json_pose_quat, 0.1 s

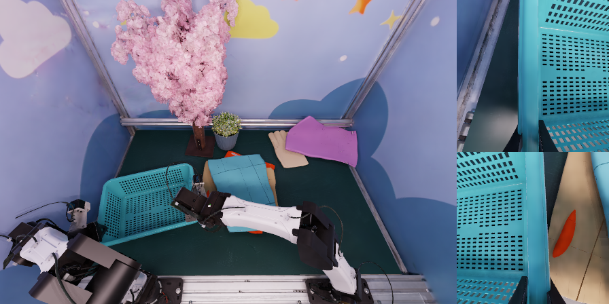R 250 171 99, 48 27 -83, 23 -96 -18, 18. L 165 494 94, 53 -7 -84, 27 -93 24, 15. Camera -53 66 793, 63 -1 -77, 0 -100 1
{"right": {"position": [0.250, 0.171, 0.099], "rotation": [0.118, -0.953, -0.087, -0.264], "gripper": 0.018}, "left": {"position": [0.165, 0.494, 0.094], "rotation": [0.081, 0.946, 0.164, 0.268], "gripper": 0.015}}

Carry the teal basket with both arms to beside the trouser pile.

{"right": {"position": [0.248, 0.173, 0.100], "rotation": [0.118, -0.952, -0.098, -0.264], "gripper": 0.000}, "left": {"position": [0.167, 0.499, 0.096], "rotation": [0.066, 0.947, 0.155, 0.274], "gripper": 0.000}}
